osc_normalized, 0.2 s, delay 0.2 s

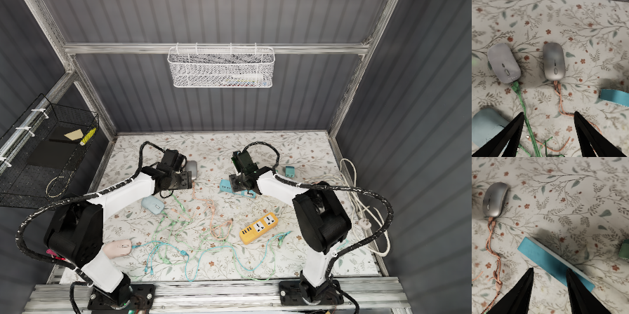R 389 -80 89, 51 24 -83, 31 -95 -9, 49. L 389 153 101, 53 -6 -85, 1 -100 8, 74. Camera -124 -63 885, 63 -1 -78, -2 -100 0

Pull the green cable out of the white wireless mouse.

[-0.048, 0.166, 0.009, 0.042, -0.107, 0.112, 0.09, 0.079, 0.086, -0.015, 0.002, 0.040, 0.100, -0.59]
